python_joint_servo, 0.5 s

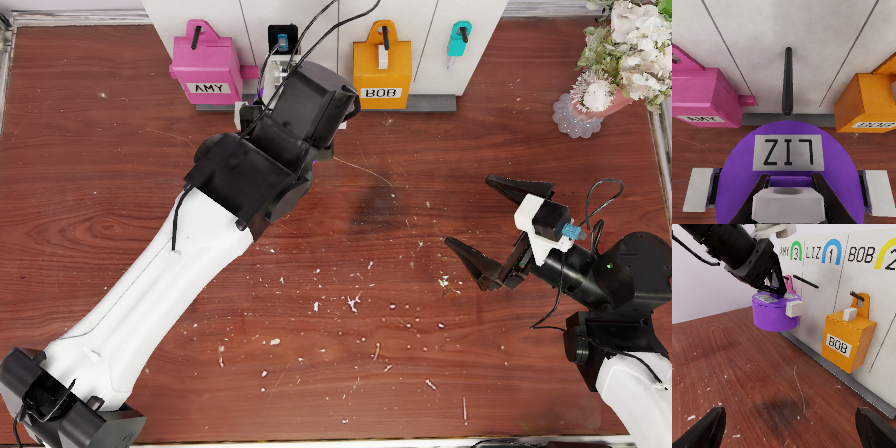R joints -1 75 28 37 -57 -8, 334 -181 202, 58 80 -10, 81 -59 -1, 89. L joints -37 117 114 -47 -26 -27, 470 47 223, 71 1 -70, 0 -100 -2, 28. Camera 159 2 859, 24 -1 -97, -2 -100 1
right.servo_j([-0.020, 1.309, 0.488, 0.649, -0.996, -0.142])
right.gripper.move(0.089)
left.servo_j([-0.643, 2.036, 1.981, -0.824, -0.462, -0.474])
left.gripper.move(0.028)

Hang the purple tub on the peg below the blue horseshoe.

right.gripper.move(0.090)
left.servo_j([-0.622, 2.137, 2.200, -0.931, -0.447, -0.458])
left.gripper.move(0.000)
